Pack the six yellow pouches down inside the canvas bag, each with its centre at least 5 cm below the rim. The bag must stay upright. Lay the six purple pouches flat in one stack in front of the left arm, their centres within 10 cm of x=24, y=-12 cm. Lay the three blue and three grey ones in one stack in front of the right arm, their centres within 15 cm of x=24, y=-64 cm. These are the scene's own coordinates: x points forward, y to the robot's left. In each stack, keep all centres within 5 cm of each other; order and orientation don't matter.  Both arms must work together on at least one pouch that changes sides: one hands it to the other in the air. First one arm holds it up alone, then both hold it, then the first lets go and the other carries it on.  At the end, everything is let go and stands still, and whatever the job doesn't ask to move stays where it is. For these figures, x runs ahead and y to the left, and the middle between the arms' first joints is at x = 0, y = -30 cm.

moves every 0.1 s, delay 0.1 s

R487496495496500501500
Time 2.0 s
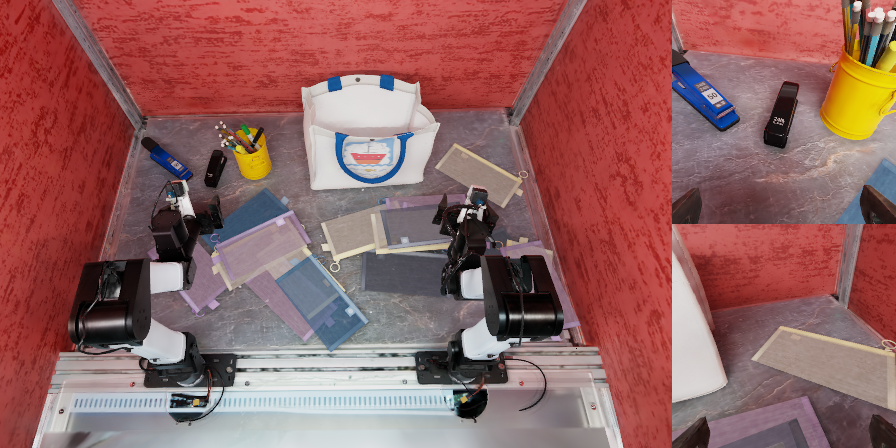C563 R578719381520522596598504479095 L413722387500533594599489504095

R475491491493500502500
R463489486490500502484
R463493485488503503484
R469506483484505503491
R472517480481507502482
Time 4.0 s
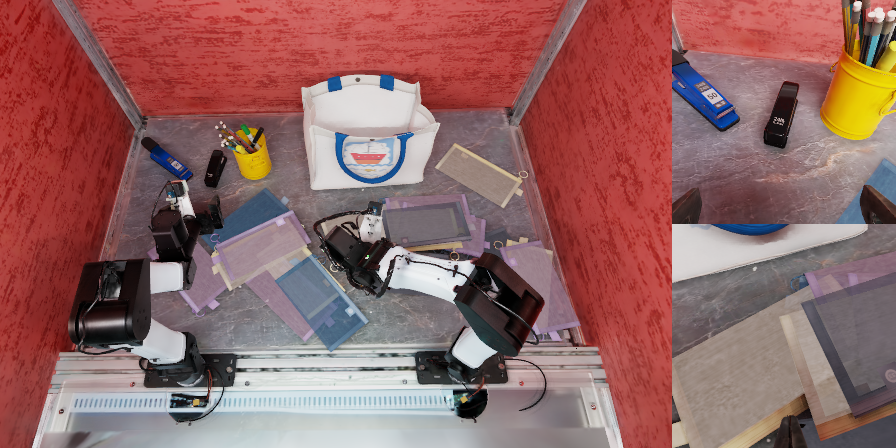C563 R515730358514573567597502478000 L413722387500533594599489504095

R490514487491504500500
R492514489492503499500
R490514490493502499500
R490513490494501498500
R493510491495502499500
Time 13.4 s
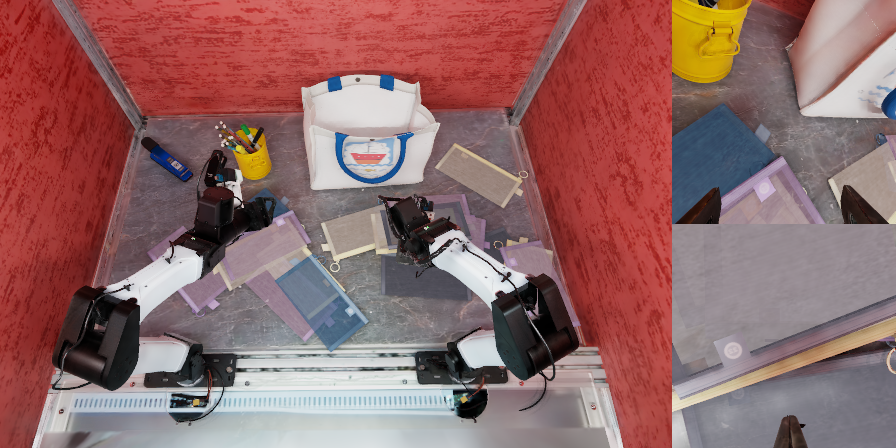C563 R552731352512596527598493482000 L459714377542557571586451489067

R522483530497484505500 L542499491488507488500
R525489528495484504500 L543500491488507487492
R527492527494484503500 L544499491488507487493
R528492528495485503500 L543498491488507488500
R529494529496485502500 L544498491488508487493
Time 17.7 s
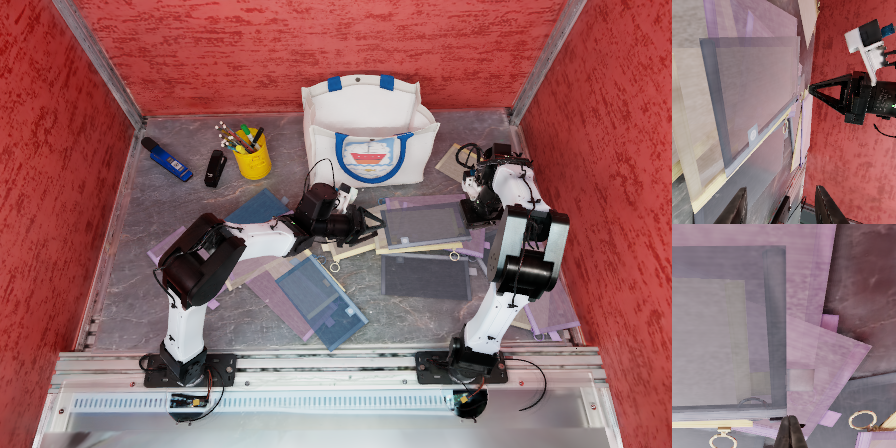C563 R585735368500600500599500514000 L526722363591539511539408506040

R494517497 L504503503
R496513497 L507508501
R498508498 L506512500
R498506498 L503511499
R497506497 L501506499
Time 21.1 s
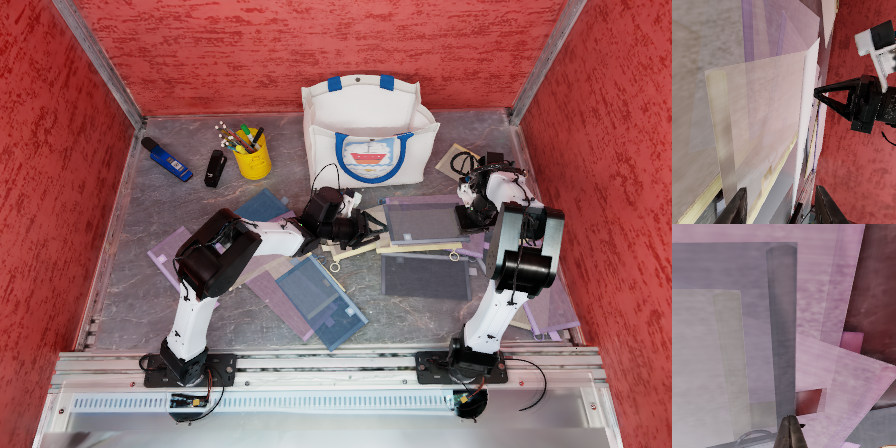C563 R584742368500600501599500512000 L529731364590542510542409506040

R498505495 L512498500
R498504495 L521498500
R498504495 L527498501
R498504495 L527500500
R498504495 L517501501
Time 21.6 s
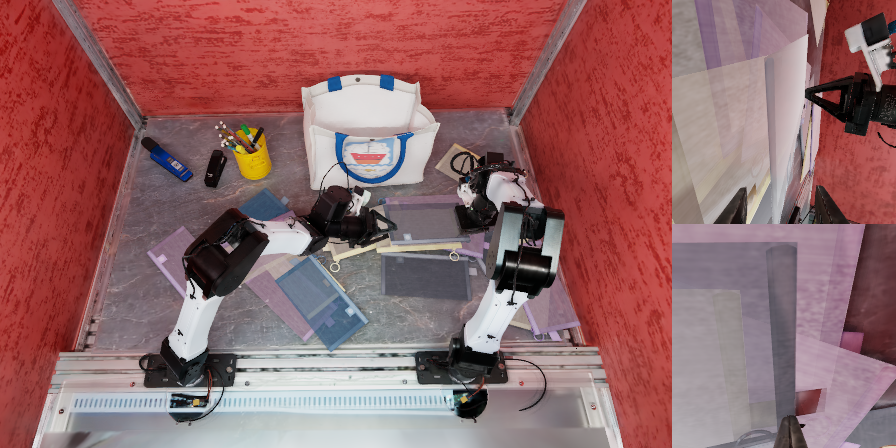C563 R584742368500600501599500512000 L537729365592539508539408502040

R498505495 L507501501497498501500
R498504495 L498505503497497501477
R498504495 L495508505498497501477
R498504495 L494510504498498501471
R498505495 L494512502498498501482
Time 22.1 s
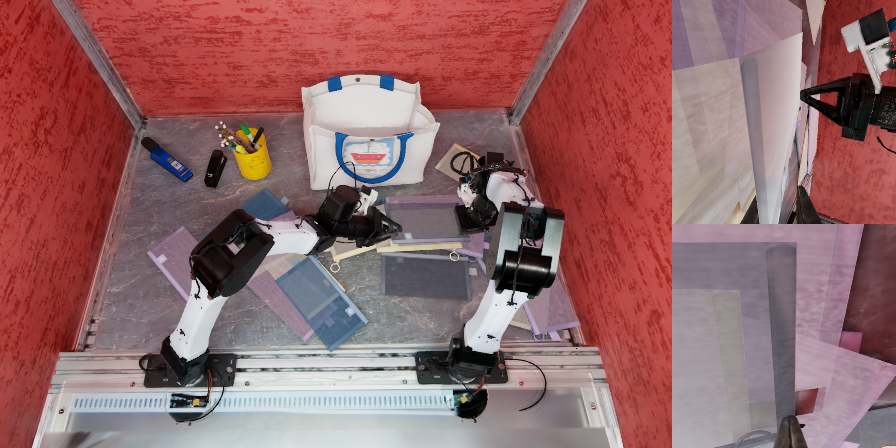C563 R584742368500600501599500512000 L539729365591540509539408503006

R498498495 L494510501498499500495
R497492494 L493514499497498503500
R500478495498500500500 L495507497496499503500
R503465496 L498499496497499503500
R505453496 L502483496496499502497
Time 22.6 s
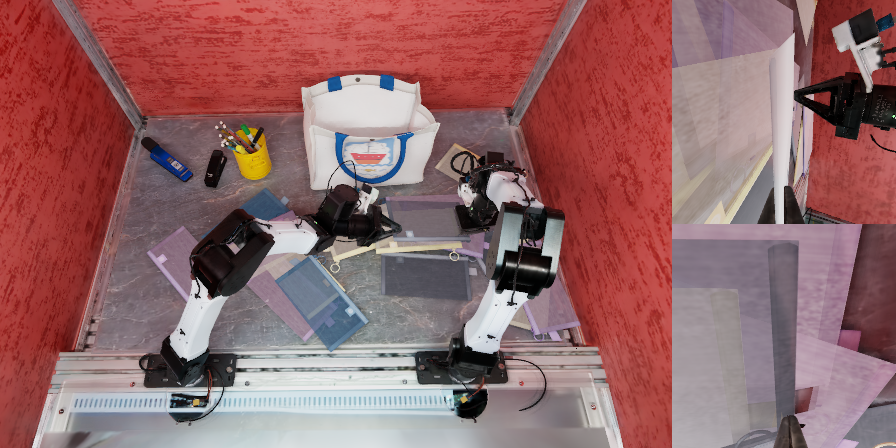C563 R584740367500600498599500512000 L539727365593537508537407501004

R508445499 L504467498496498502497
R507454499 L502462499497498502497
R506467497 L500463498498498501497
R505479495 L498468498
R504484496 L498472499
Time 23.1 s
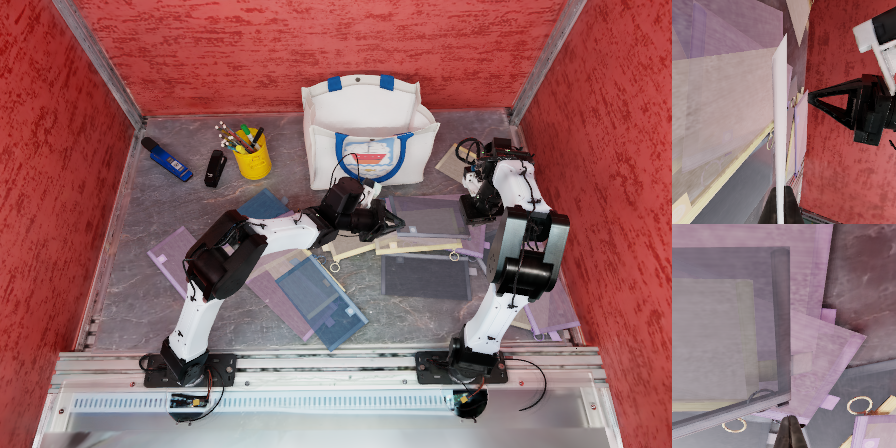C563 R584731367500600497599501512000 L540721365591540508540408504003

R505484499 L499472499
R505484500503500499500 L500469500
R505484502504500499500 L500466500501499497498
R503487503504500499500 L501464500501499496498
R501493502 L500466500502499496498
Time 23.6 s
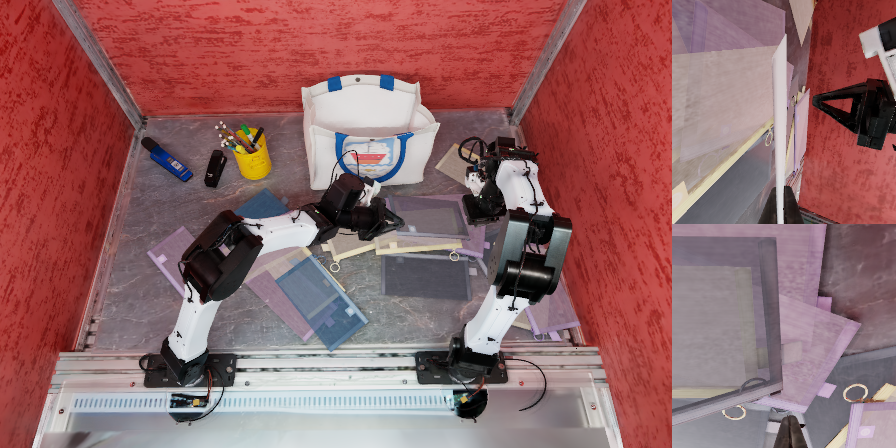C563 R586727367500600500599500512000 L540719365590542508541409506003

L500469500502499496498
L500473500502499497498
R500502500 L500475500502499497498
R500502500 L501475500502499496498
L501475500502500496498
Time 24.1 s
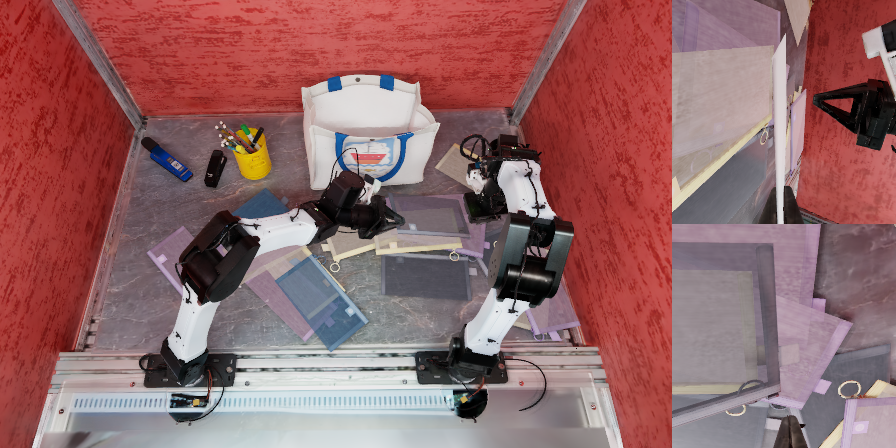C563 R586726367500600500599500512000 L540717365590542508542409507003

L501474500502500496498
L501477500502500496498
L501483500501500497498
L500493499
hold
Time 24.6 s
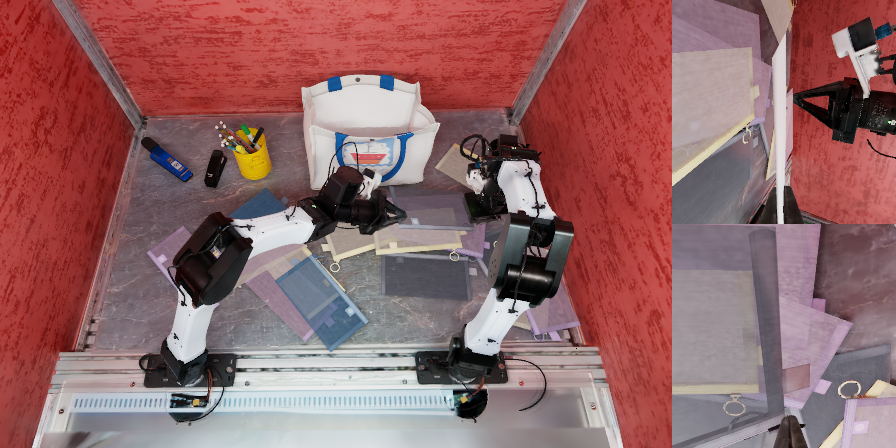C563 R586726367500600500599500512000 L540710365592538509538408505003

L500504499
L500504499
L500504499
L500504499
L500504499
L500504499
L500504499
L500504500
L500504500
R500499500500502505500 L498502487
R499498501501504509500 L496500475
R499495502502506514514 L493501462500504501498
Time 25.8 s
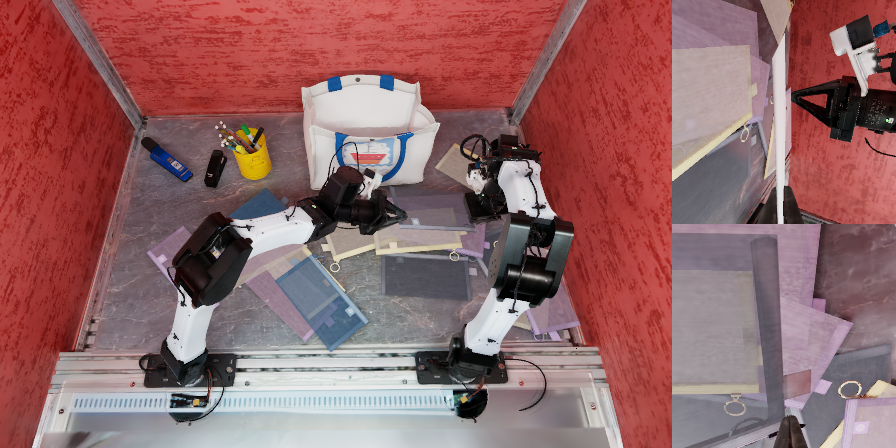C563 R586726367497600501600503509001 L539713360591541506540409507003

R497493503502506517507 L492494457502507499498
R494491503503505517500 L493488464504508497498
R492491504503505518500 L493491464504510497498
R490492504503505519505 L493497461504512497498
R491492505503504518505 L493502461503513497498
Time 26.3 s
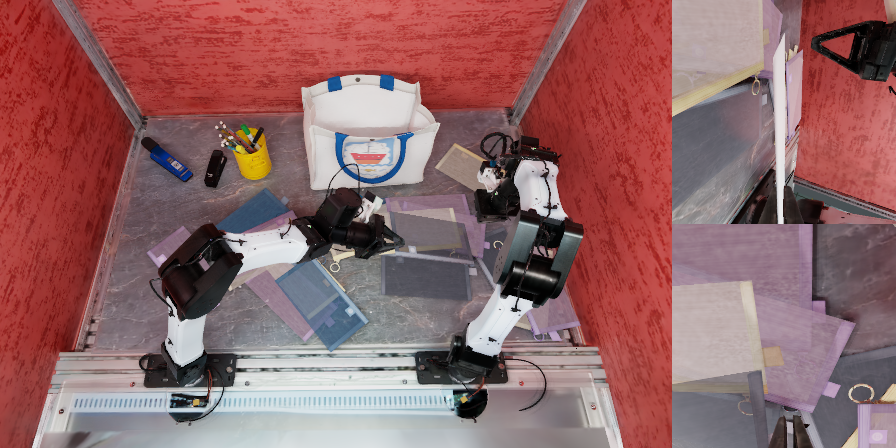C563 R587724368481598505598519501005 L537713346591541497541409503003

R490494506503505520510 L493506461503513497498
R490496508504506523507 L494507462504513497498
R490498509505507525510 L495506470504511497498
R490500509505508526506 L496504477504508496498
R489500509506508527510 L498504488504505496498
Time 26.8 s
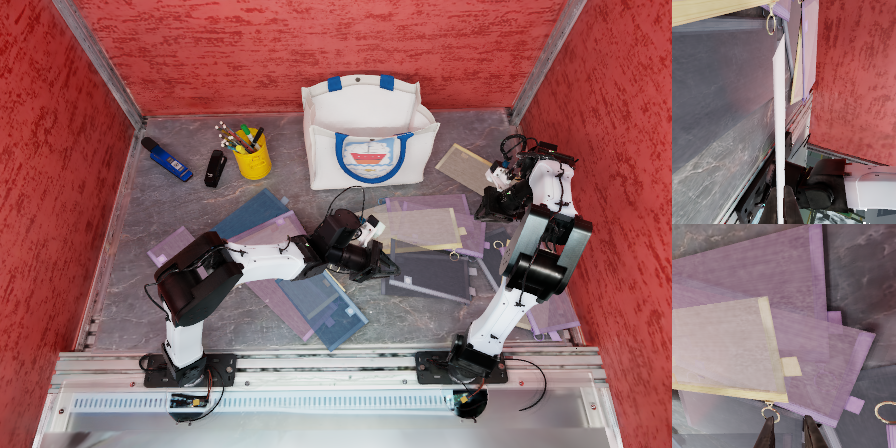C563 R586725370459591512590542491020 L534720332590541484542409498003

R489500509506508527507 L498508495504503496498
R489501507507508527509 L500509498504502497498
R489503506507508527506 L500513499503501498498
R489502506507507525510 L495525501502501500514
R491500507507506522507 L492535502501500501513
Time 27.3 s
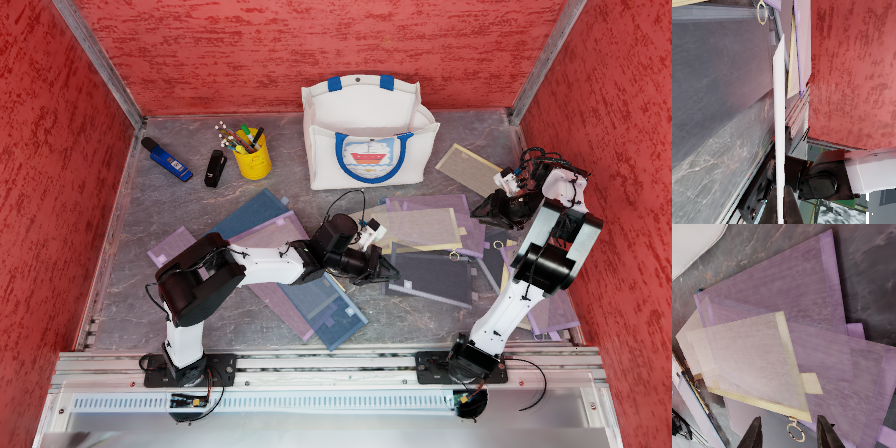C563 R585728372437575522573566483035 L534720331591538483538407494005

R492499506507505519500 L489538503500500502510
R493497505506504516500 L490533502
R493498504505505516500 L492525504502500501508
R494499504505505515500 L494521504502500501508
R494499503504505515500 L494520503
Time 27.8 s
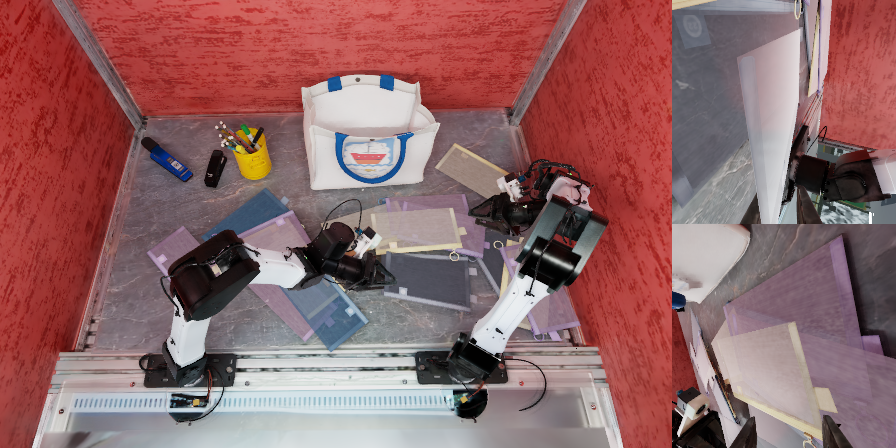C563 R584729373427562529560578482039 L532730330590540483539408494022

R495499503504504514500 L494521503501500503500
R495498503504503512500 L493521502501500503500
R496499502505505515500 L494521502
R496500502505506518500 L495522502
R496501502505507518500 L495522502
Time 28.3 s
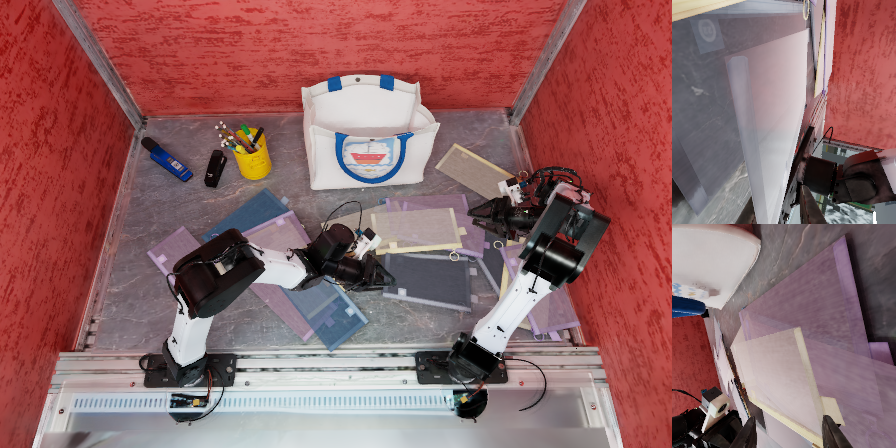C563 R584730373422551535548586481039 L532733331590540482540409493022

R496499502504505514500 L494519502
R496495502504503509500 L494514502
R497492503504502506500 L494512502
R497493502503501505500 L495512502
R498494502503501504500 L494512502
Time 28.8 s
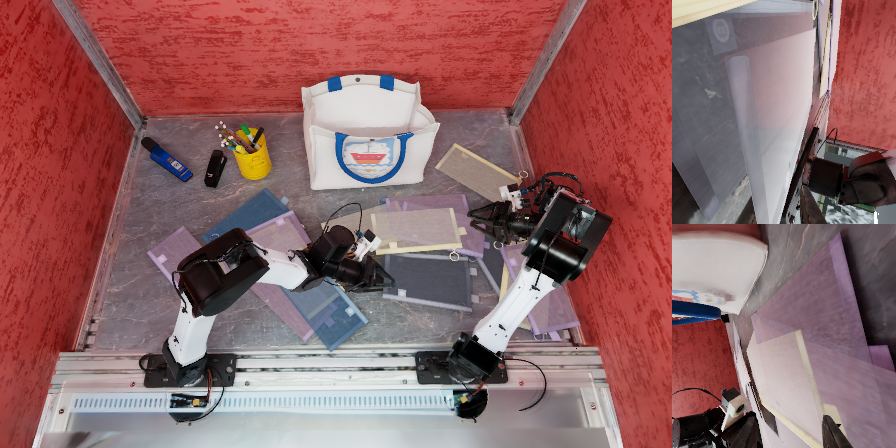C563 R584731374419544538540590481039 L532734331590541482540409493022

R498495501503501504500 L495511501
R498496501502501504500 L496508500
R498498500500501503500 L499503500
R498499499
R499500498
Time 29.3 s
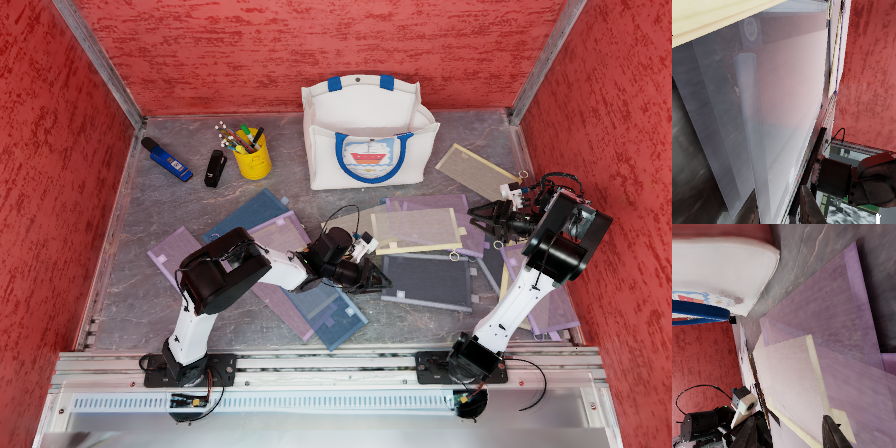C563 R583730375418540541537591484039 L531737331589542483541409493022

R499501498
R499501498
hold
hold
hold
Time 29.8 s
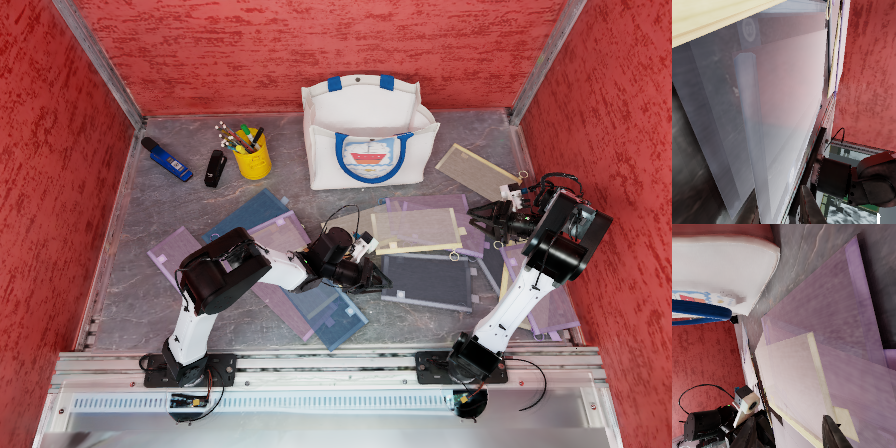C563 R583730374418540540536592483039 L531737331589542483541409493022

hold
R499501504500498500500 L500499499501500508509
R497501509500496499500 L500499498502500515509
R498500509500497499500 L493497501503499521507
R499498508501497498500 L484493503504499524500
R498496505502498498500 L469487503503499519500
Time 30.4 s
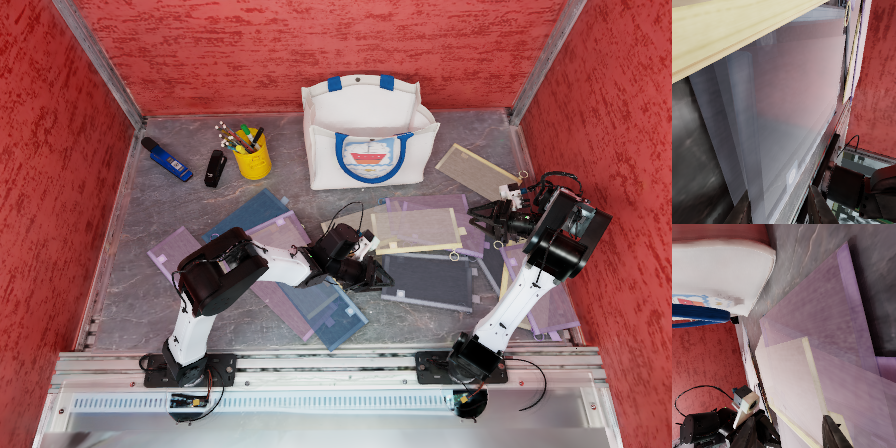C563 R583731375417540539535592481039 L530738333582555485554417491033

R498497504502498498500 L460480503502500513500
R498498504502498498500 L467483500501501508500
R498497504502498498500 L480485506502499510500
R499498504502498498500 L494488507502498513500
R500498503 L504487516505496518495
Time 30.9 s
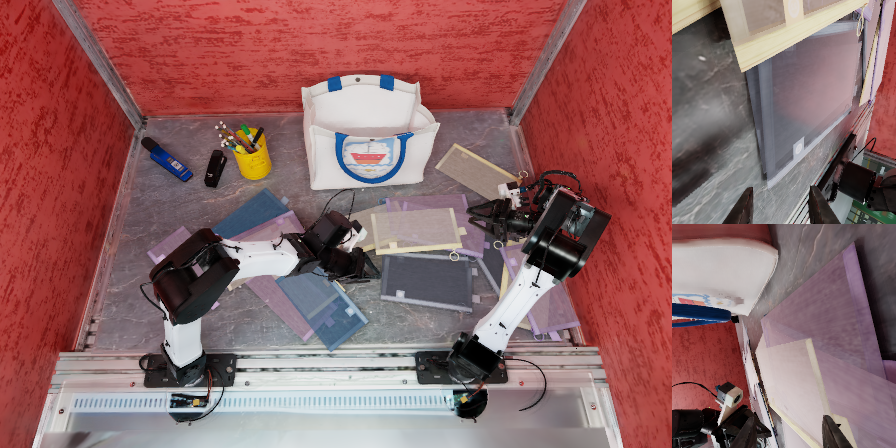C563 R583730376417540539536592482039 L522734336574566489565425490033

L509484523508494521495
L507494523509493525489
L499507520508492530492
L491514516508492532488
L487513515509492533492
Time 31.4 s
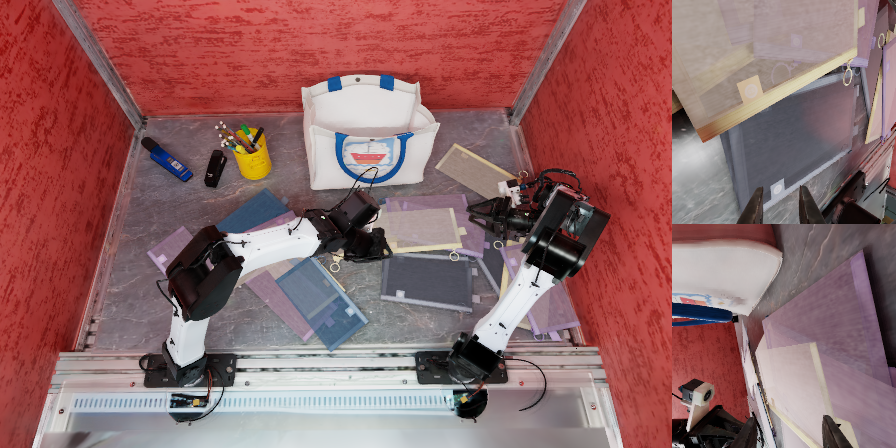C563 R583730376417540539536592484039 L531727348560580505580442485017

L484509514510493532490
L483506513511494531494
L481506507507496525500
L478507505507497525494
L477507504507497525494
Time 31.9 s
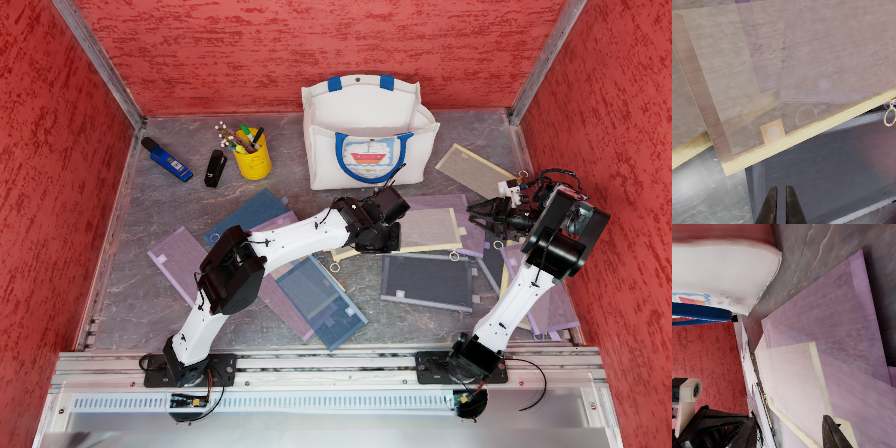C563 R583730376417540538537592484039 L531728354536591519593467484000

L481504504507498522500
L482505501507498520500
L480507500507499519500
L481507502507499519500
L483507503507499518500
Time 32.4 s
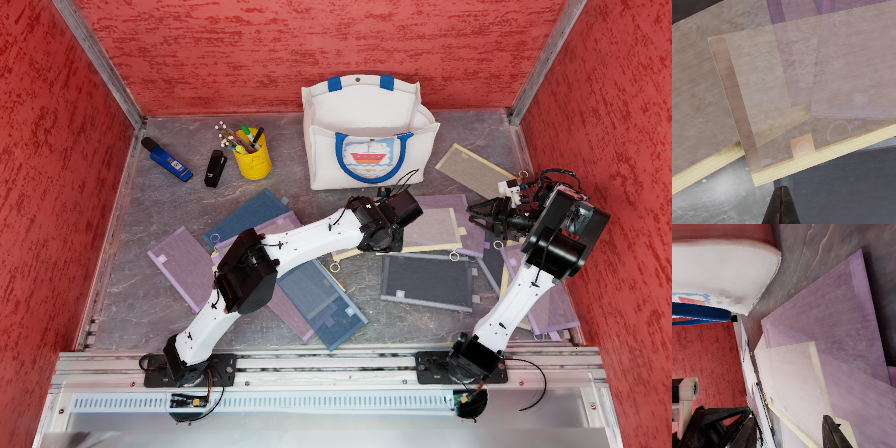C563 R583730376417540538537592484039 L528730357518594529598486483000

L485504501505499514500
L486501498503499511500
L487499497501499508500
L490498497501500506500
L491498497501500505500
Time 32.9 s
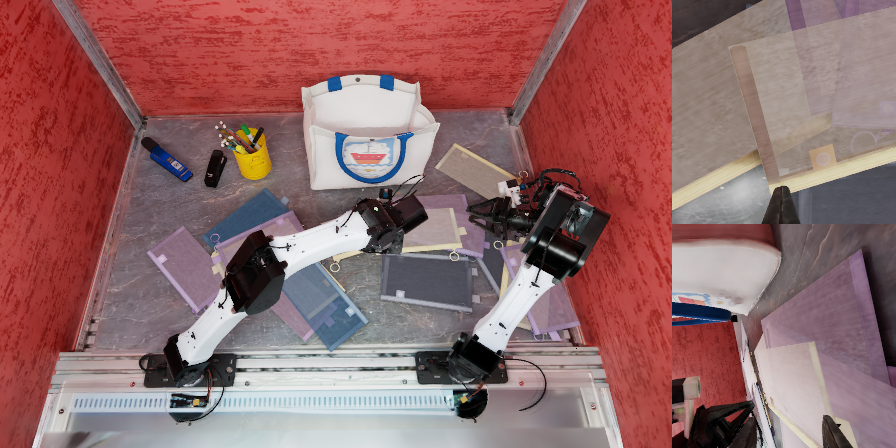C563 R583730376417540538537592484039 L527732358511594533598495483000

L492499496500500505500
L493499496500500505500
L495498496500500503500
L498499498
hold
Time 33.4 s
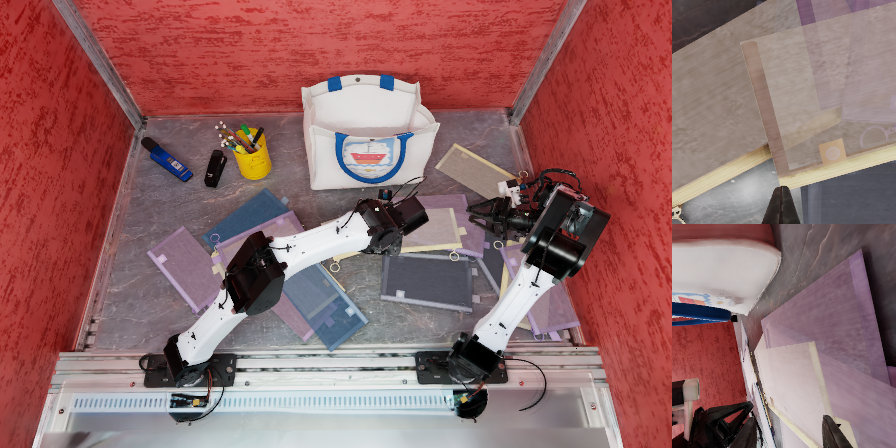C563 R583730376417540538537592484039 L525731357507594534599499483000

hold
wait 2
R501500497500501500500 L500509507
R502500495 L500517513
R502500494500502500500 L500518513
R495502497 L500519510
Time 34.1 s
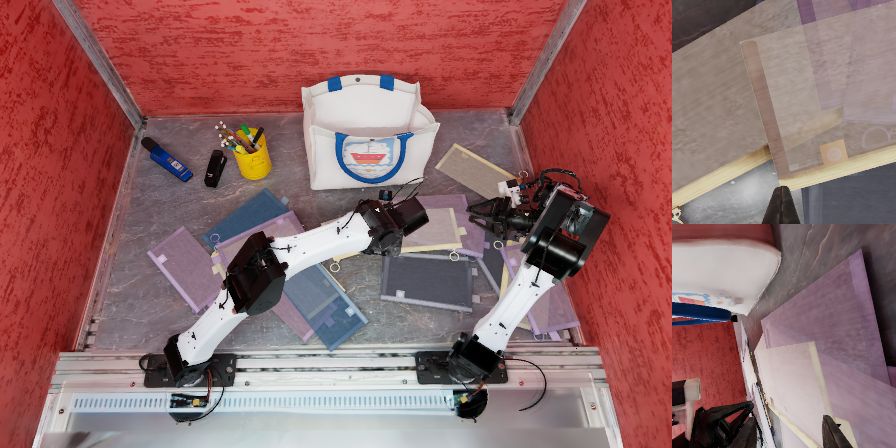C563 R583730376417540538537592483039 L525733358506594534599499483000

R490503499 L499516506
R490502503 L500511504
R491499506 L501508503
R495494506503501499500 L501506503
R498491505503501499500 L501506502
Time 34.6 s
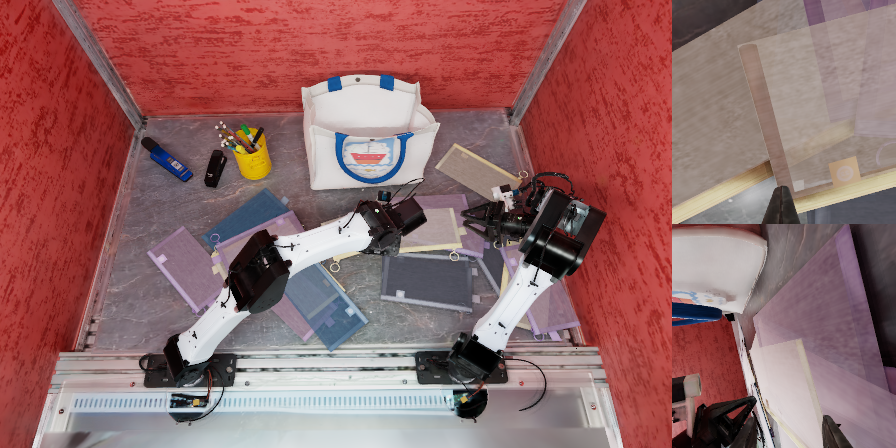C563 R580734376416541537536591480039 L525736359506594534599500483000

R500490504504501499500 L500509502
R501490503504501499500 L500513502
R501490503504501499500 L500515502
R501489503504501499500 L500513502
R500490503503501499500 L500513502
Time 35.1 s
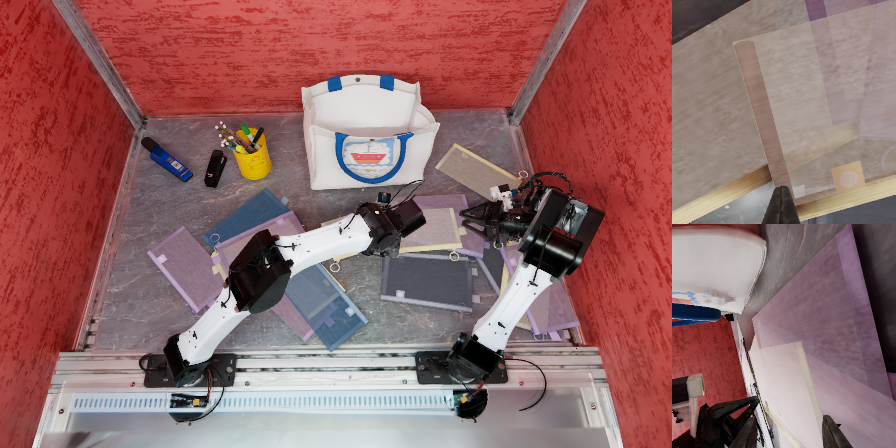C563 R580734376417541537536591481039 L525738359506594534599500483000

R500492502 L499513501
R499496501 L499510501
L500507501
R499502499 L501504502
L501503502
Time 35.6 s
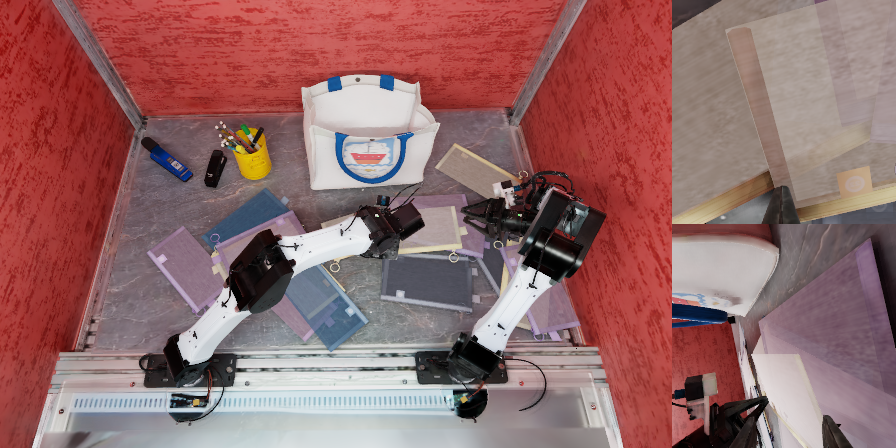C563 R580731376418541539537591483039 L525741359506594534599500483000

L500503502
L500503501
L499503501
L499503500
L500502500
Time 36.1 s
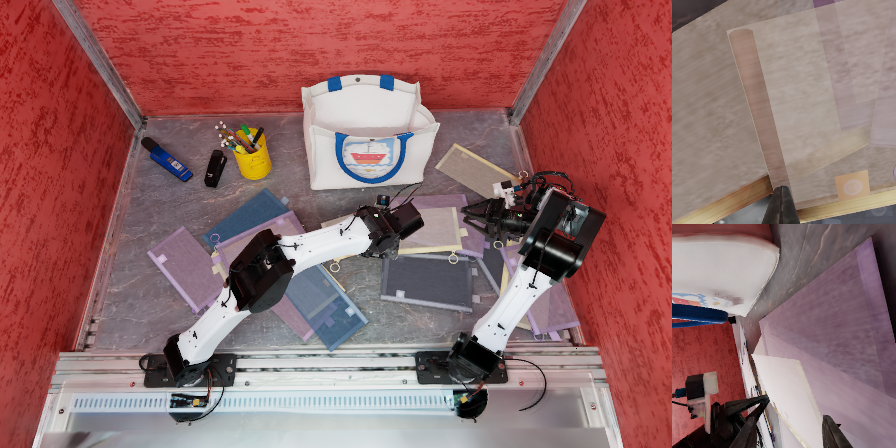C563 R580731377417541539537591483039 L525741360506594534599499483000

hold
hold
hold
L500492500
L499484501
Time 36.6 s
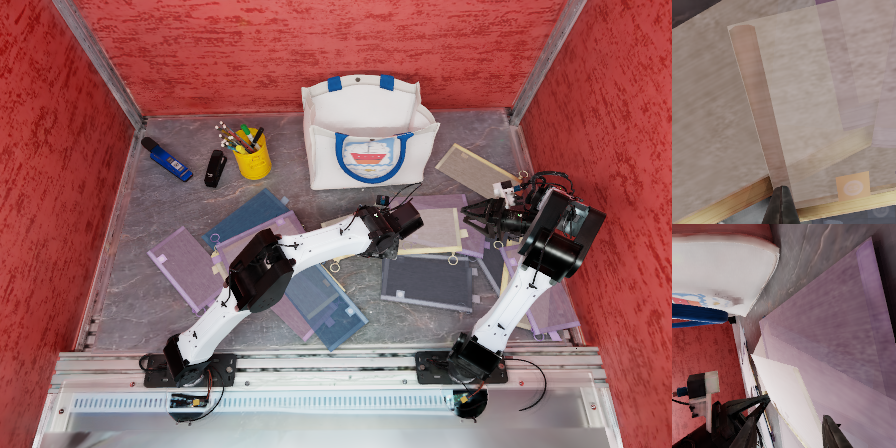C563 R580731377417541539537591483039 L525741360507594533599499483000

L501484499
L503485498
L503495498
L502503497
L501504498
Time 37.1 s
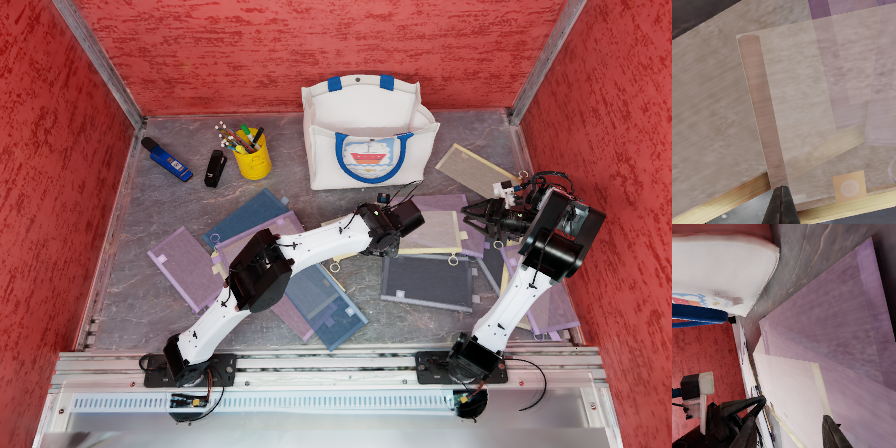C563 R580731377417541539537591483039 L525739360507594533598499483000

L501505498
L501505498
L501507497
L500509497
L499510497
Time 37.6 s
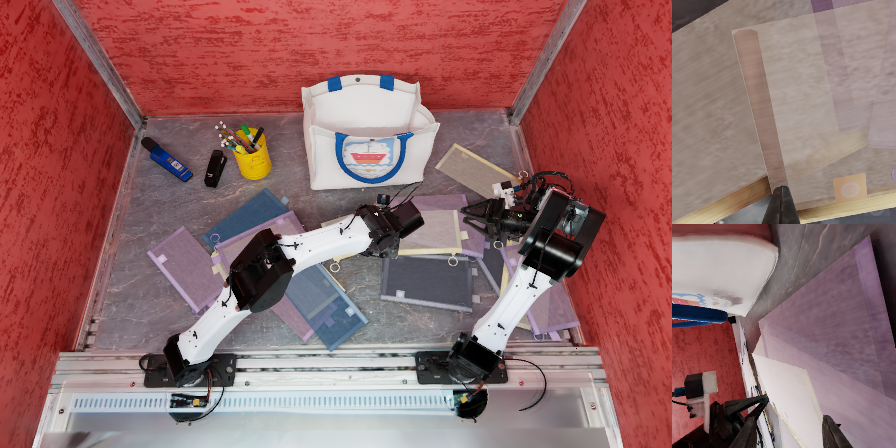C563 R580732376417541539537591482039 L525741360507594533598499483000

L500510497
L500510496
L499512495
L497511495
L497510495
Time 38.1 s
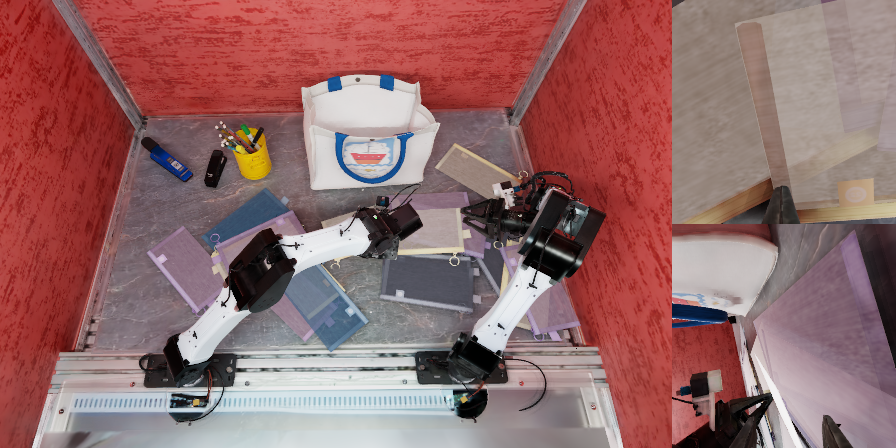C563 R580732376417541539537591482039 L525743360508593535598498483000

L496510495
L496510495
L496510495
L496510495
L497510494
L496510494
L496510494
L496510495
L496510495
L496510495498500503500
L496510494498500502500
R495498509501498500500 L497510494
R491497518501496500500 L497510494
R490499518500496500500 L497510494
